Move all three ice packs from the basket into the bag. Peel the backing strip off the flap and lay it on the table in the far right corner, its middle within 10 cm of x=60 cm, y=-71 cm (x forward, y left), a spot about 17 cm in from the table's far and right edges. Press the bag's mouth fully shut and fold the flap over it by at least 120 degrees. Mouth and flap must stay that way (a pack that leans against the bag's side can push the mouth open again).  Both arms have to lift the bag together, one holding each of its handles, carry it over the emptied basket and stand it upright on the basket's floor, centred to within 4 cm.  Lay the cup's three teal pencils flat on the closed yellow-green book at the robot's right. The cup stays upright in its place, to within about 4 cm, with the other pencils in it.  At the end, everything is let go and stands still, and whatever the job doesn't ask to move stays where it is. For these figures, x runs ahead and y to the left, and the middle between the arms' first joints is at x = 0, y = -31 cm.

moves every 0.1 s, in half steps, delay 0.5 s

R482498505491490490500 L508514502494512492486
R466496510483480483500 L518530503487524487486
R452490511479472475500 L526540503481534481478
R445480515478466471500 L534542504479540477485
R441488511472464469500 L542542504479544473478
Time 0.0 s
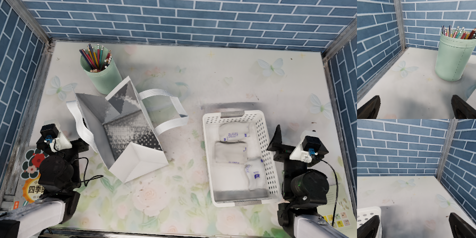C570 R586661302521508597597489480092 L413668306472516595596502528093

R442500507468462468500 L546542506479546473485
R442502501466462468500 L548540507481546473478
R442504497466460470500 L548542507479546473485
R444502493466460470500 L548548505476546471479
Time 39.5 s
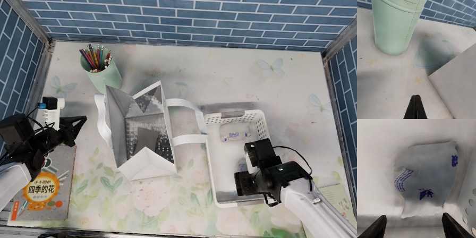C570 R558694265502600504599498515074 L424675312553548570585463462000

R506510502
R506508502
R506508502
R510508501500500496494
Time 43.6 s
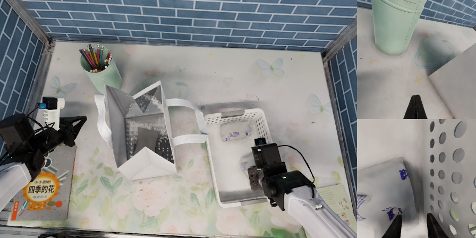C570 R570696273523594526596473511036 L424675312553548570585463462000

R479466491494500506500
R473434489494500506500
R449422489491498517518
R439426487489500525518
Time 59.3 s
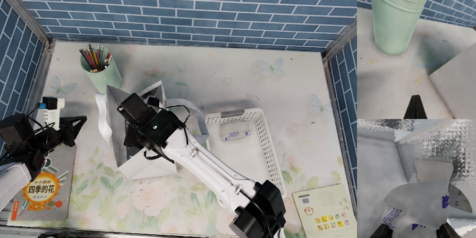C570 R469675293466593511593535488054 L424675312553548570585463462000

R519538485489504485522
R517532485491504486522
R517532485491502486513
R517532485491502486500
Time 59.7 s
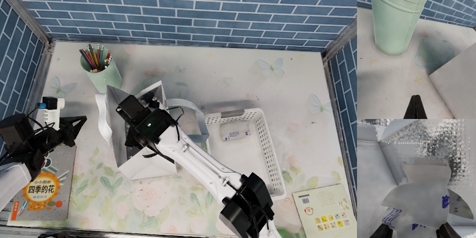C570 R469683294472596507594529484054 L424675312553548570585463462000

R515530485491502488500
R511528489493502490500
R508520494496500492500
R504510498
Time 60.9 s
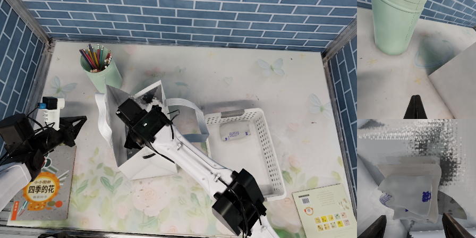C570 R472689292480598503596520481074 L424675312553548570585463462000

R486362509525488527500
R490378509529484518500
R494392508533476512500
R502400508534472506500
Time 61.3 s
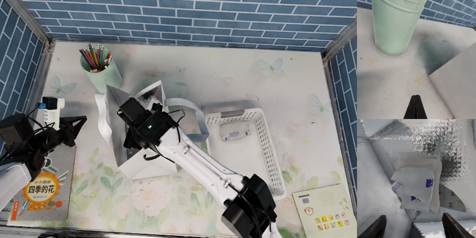C570 R471679291472596508594529482074 L424675312553548570585463462000

R508398508538470502500
R508396506540470500500
R514386501542470498500
R518374501542472496500
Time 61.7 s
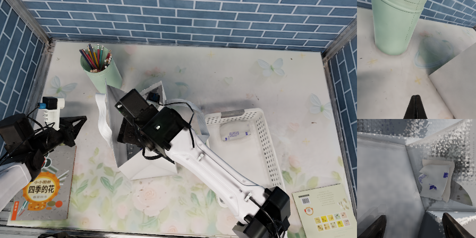C570 R468664293462591516591540489074 L424675312553548570585463462000

R524364503546472496500
R530364502546474494500
R538372500548474489500
R540372500550474489500
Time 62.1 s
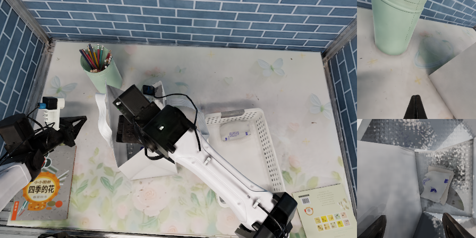C570 R468656294461589522592539506074 L424675312553548570585463462000

R562372505538484494500
R581370510528496501500
R591390511513514509494
R597426515501530512494
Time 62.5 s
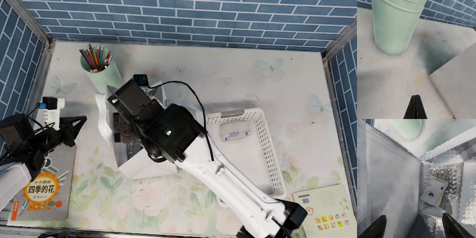C570 R470641296460585534591533524074 L424675312553548570585463462000

R597464513489540511489
R589474509485544515489
R585478510485546517489
R585482512485548519489
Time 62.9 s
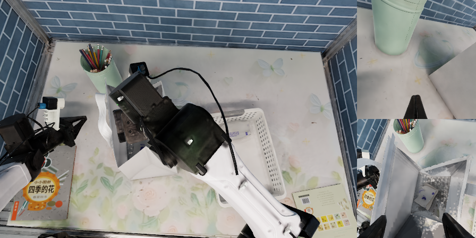C570 R476625296459580544590526535073 L424675312553548570585463462000

R583486512485550519489
R579488512487550519490
R575496510487550519489
R573502510487550517491
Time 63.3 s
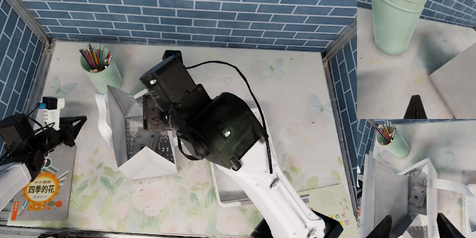C570 R489622300467582546594529516058 L424675312553548570585463462000

R571504510487550517489
R567504512489552517492
R565510509487550517490
R562514507487550515493
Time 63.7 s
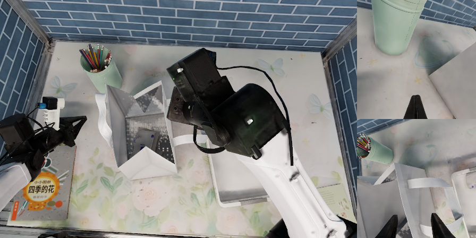C570 R502625302475586544594533489042 L424675312553548570585463462000

R560518505487550515490
R556522503487550515493
R550526501487550515490
R544526502489550515493
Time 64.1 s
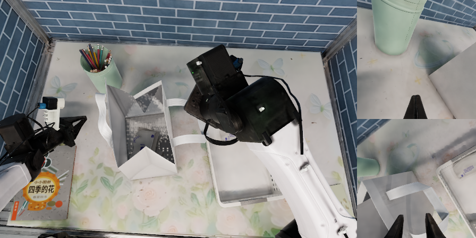C570 R513631305483590539587533462028 L424675312553548570585463462000

R538530500489550515493
R534536500487550515500
R528542499487552515495
R524548497487552513500
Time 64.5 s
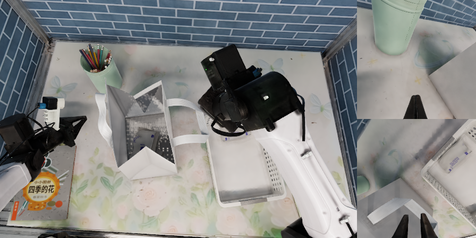C570 R522639306491594532573528438015 L424675312553548570585463462000

R512562491484550509500
R501566490484546507500
R496556494488536507500
R492554494488530505500
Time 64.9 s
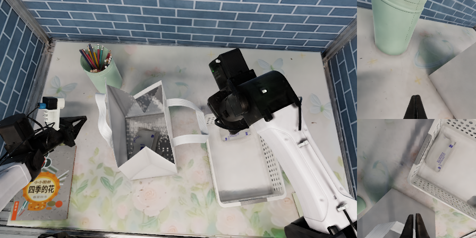C570 R529648306497597524555522419002 L424675312553548570585463462000

R490550495490524503500
R490544493492520500500
R489540489492516500500
R491534488492514500500
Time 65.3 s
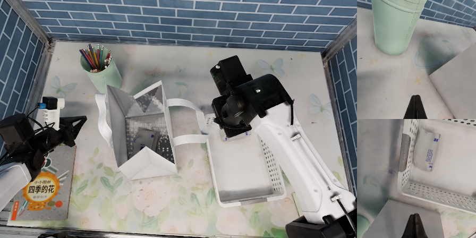C570 R532657304500599516535515407000 L424675312553548570585463462000

R495530490494512500500
R496530492494510500500
R495530490494510498500
R493530490494508498500
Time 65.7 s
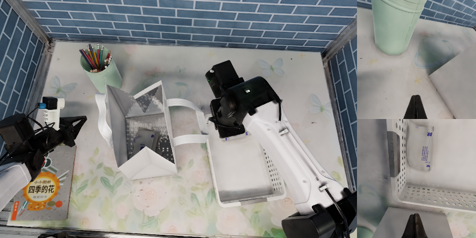C570 R531663304501599513523512404000 L424675312553548570585463462000

R495526490494508498500
R500522492494506498500
R504516494496504498500
R504512494
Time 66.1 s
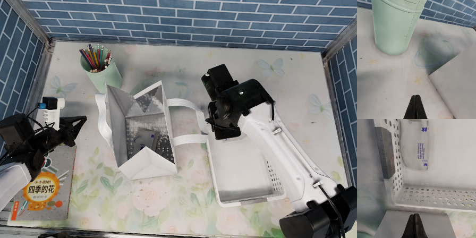C570 R530666303502599511518510402000 L424675312553548570585463462000

R504510494
R504510494
R504510494
R504506496
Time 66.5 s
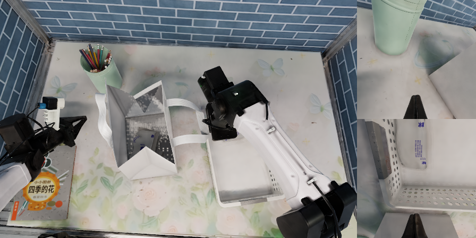C570 R528669303503600509515509402000 L424675312553548570585463462000

hold
hold
hold
hold
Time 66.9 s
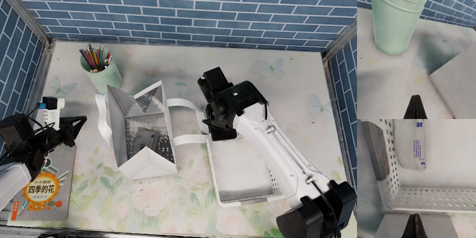C570 R529670303503600508515508401000 L424675312553548570585463462000

R507524514
R514548529
R518570541
R516558537
R514562537
R510562538
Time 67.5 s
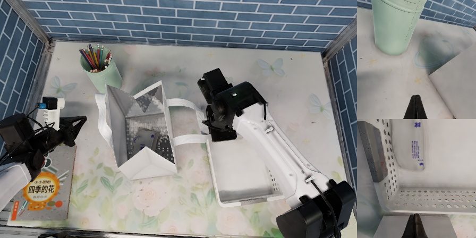C570 R529671302504600508515507401000 L424675312553548570585463462000

R508562538502496502500
R505570528
R501570520
R497560510502494504500
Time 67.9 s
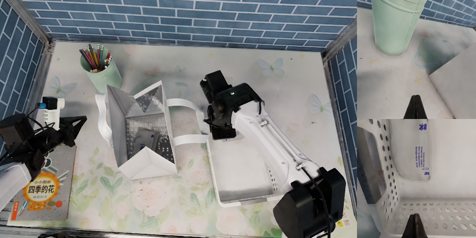C570 R531680306505600506513506401000 L424675312553548570585463462000

R497548512504496504500
R495530512504496504500
R495520512504496504500
R502512506
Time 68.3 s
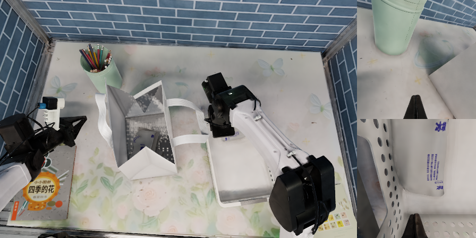C570 R533690310505600506513506401000 L424675312553548570585463462000

R512510495
R521506489
R529502482
R539502474
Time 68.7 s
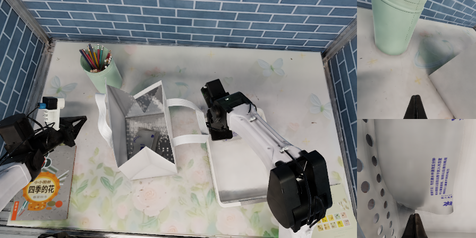C570 R533697310505600507513507401000 L424675312553548570585463462000

R542500470494498498500
R538500466494498496500
R534498462496498496500
R532498458496498496500
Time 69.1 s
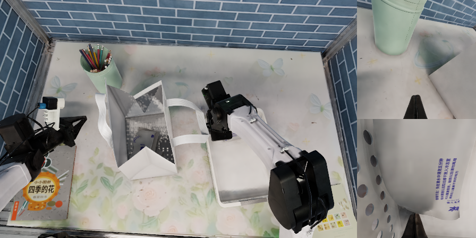C570 R533698310502599510514509401000 L424675312553548570585463462000

R532496456494498496500
R526494469496498496500
R521494479
R509468489496496498506
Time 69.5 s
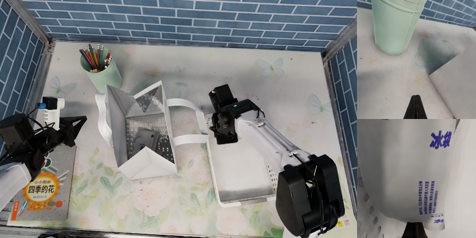C570 R537699307502599510514510401000 L424675312553548570585463462000

R504444496496496496506
R508408496497490490524
R512378501501486488523
R526388497505476478536
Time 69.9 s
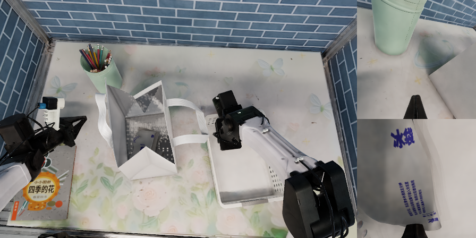C570 R540699303502600509513509401000 L424675312553548570585463462000

R536404490504468470525
R541426486504462462531
R542440490504460460519
R542440496508460460528
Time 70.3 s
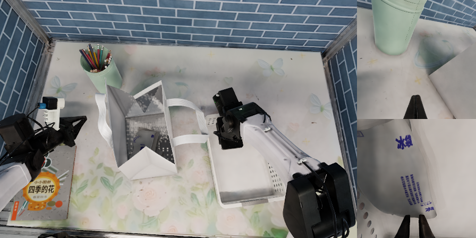C570 R540694303504600507515506401018 L424675312553548570585463462000

R542436500510460459519
R532442502510470471510
R524454501507480482500
R518468499503488488500
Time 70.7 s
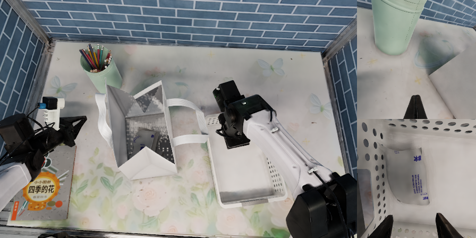C570 R544684302516598509528504404061 L424675312553548570585463462000

R514474497504492492500
R510474497504494494500
R508476496504496496500
R506476498
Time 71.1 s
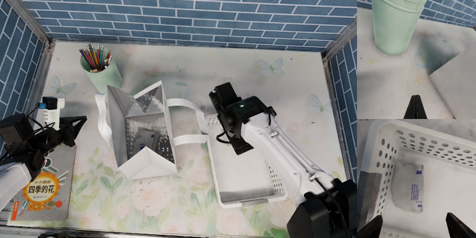C570 R548679303529595515543501410085 L424675312553548570585463462000

R502482498
R500492498
hold
hold
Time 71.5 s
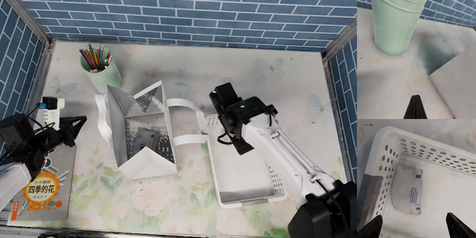C570 R549678302532594516546499411085 L424675312553548570585463462000

hold
hold
R484522509508510506494
R471542518517522509494
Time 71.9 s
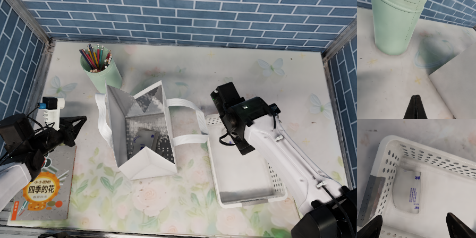C570 R550675302532593518547500412085 L424675312553548570585463462000

R467564520519524509491
R469574524517524509495
R481566523512518507500
R489568521508514504500
R493564516504510504500
R495564514502508502500
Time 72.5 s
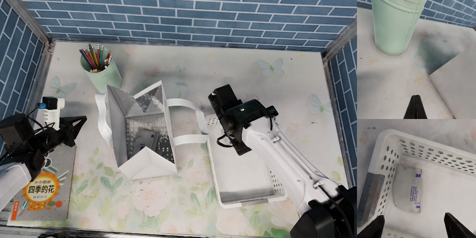C570 R548678302532593519544503410078 L424675312553548570585463462000

R495554510
R497550510
R496546508
R498546506
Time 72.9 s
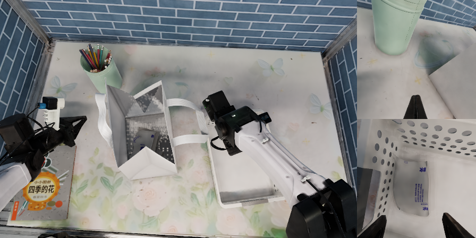C570 R545685303531593522538510408074 L424675312553548570585463462000

R498544504
R498542504
R498542504
R500544502
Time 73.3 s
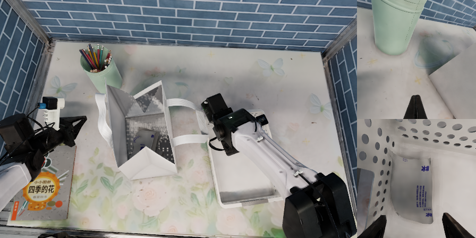C570 R545690304530592523537511408074 L424675312553548570585463462000

R500540500
R500534502
R500530502
R500528502
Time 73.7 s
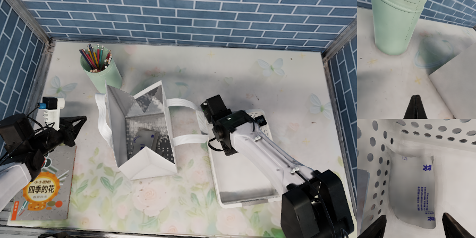C570 R545692305530592523537511408074 L424675312553548570585463462000

R500530502498504500494
R498530504498504500494
R498524504498502500489
R500514502498502500489
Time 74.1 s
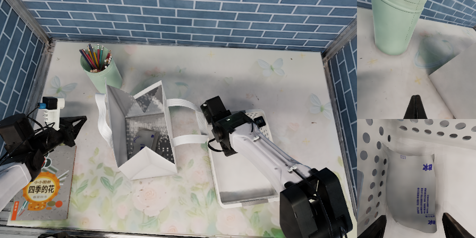C570 R545694305530592523537511408074 L424675312553548570585463462000

R500506502500502500489
R502506500498502500489
R500506500498502500489
R500504500498502500489
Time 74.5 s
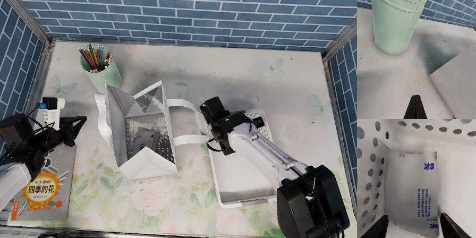C570 R545696305531592523536511407067 L424675312553548570585463462000

R500504500498500500489
R500504500498500500494
R500502500498500500494
R502474494500500500494
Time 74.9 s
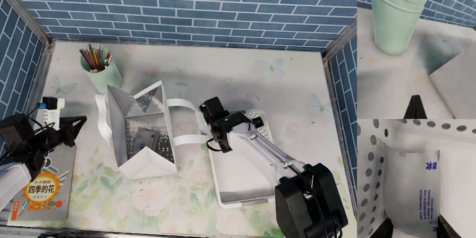C570 R545697305530592523536511407053 L424675312553548570585463462000

R503444486500500500504
R507408480
R511374473
R515336483509488510500
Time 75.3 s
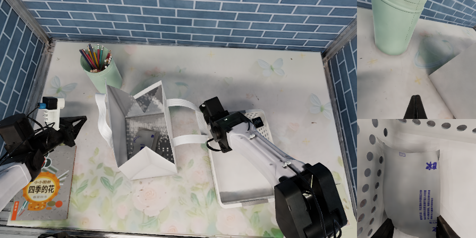C570 R545697305531592523536511407052 L424675312553548570585463462000

R519316489515476517500
R516360491511476515500
R509374489511468513500
R497384488513458509500
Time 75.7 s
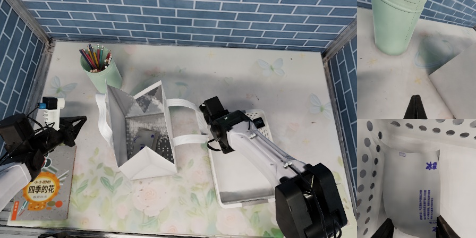C570 R546694303533593519535506407052 L424675312553548570585463462000

R483376487516448507500
R474356491524444507500
R464352496530442504500
R458362494530442502500
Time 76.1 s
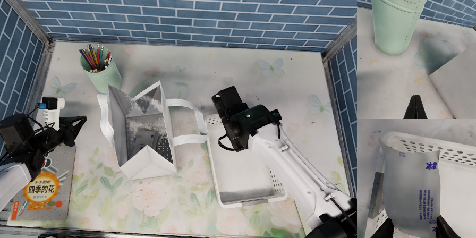C570 R548673302526593526540514410052 L424675312553548570585463462000

R449376491530442500500
R447382491530442498500
R443382491532444498500
R439378491534444498500
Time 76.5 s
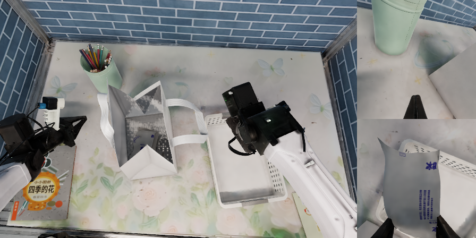C570 R547660300518593533557517420052 L424675312553548570585463462000

R435380491536444498500
R433382490538444498500
R429386490538446498500
R425384490540446500500
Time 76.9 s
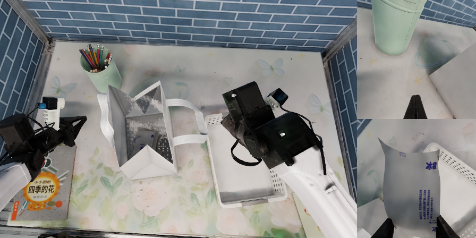C570 R540646299509589544576522439052 L424675312553548570585463462000

R422386494540448500500
R418388494542450500500
R440406501536462504500
R436416503536464502500
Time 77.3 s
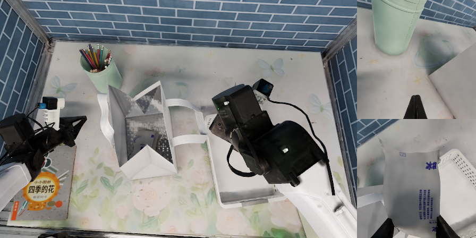C570 R529636297499585553590524463052 L424675312553548570585463462000

R430422504534462500500
R436424507532468504500
R422424504534464504500
R418430504534464502500
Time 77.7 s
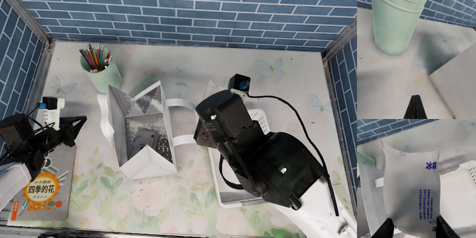C570 R517627294487580559597523490051 L424675312553548570585463462000

R428432506532468504500
R420436504532466504500
R424438504532468504500
R422436504532468504500
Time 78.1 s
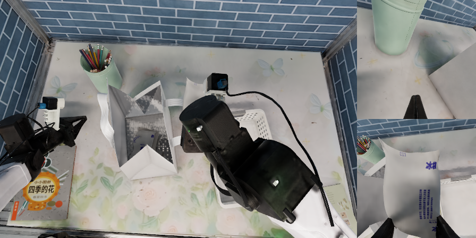C570 R508623293480576562598520508051 L424675312553548570585463462000

R440438505528476508500
R450440507526480509500
R456442508526484509500
R452442509525484511500
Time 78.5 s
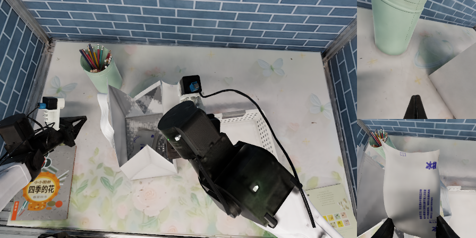C570 R498621291473573563596514524051 L424675312553548570585463462000

R452444507525484511500
R458444508523486513500
R464442508523488513500
R466438508523488515500
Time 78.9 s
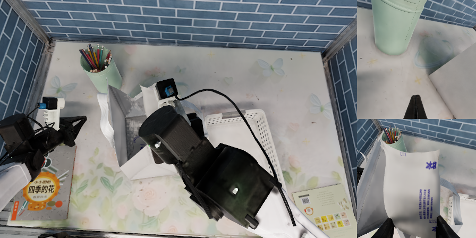C570 R490622290469572563593509536051 L424675312553548570585463462000

R464438508523488515500
R464440506521488515500
R468440508521490515500
R474440507519492515500
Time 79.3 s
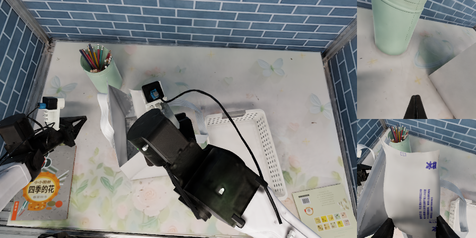C570 R486623290467571562591505542051 L424675312553548570585463462000

R480438509517494517500
R482438509517496517500
R482440507517496517500
R484444507517496517500
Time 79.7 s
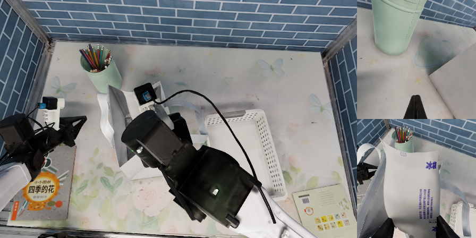C570 R483623289466570562589503546051 L424675312553548570585463462000

R484446507515496515500
R490454505513498513500
R496460502509500512500
R500474500506500508500
